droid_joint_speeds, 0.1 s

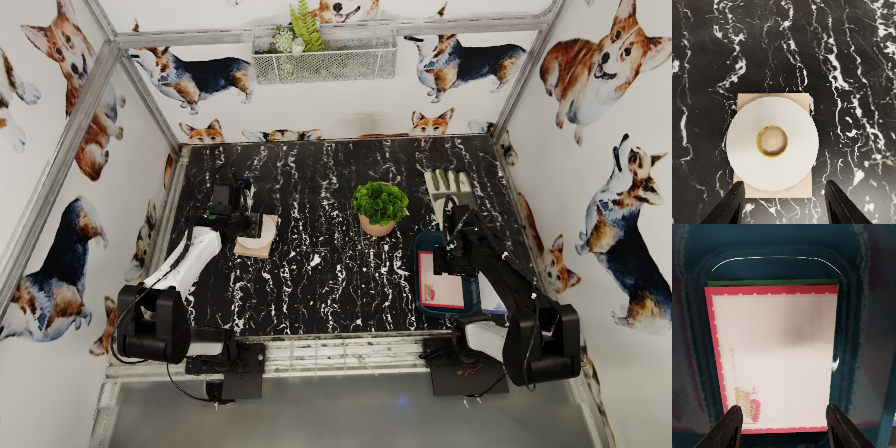R joints 5 65 41 -56 3 13, 199 -290 83, 17 -4 -99, -12 -99 2, 58. L joints -10 77 51 -30 0 0, 339 249 131, 55 -9 -83, -17 -99 0, 56. Camera -191 1 983, 52 1 -86, -3 -100 -3

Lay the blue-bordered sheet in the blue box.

[-1.48, 0.08, 0.12, 0.11, -0.33, -1.59, 0.37, 0.00, 0.00, 0.00, 0.00, 0.00, 0.00, 0.39]
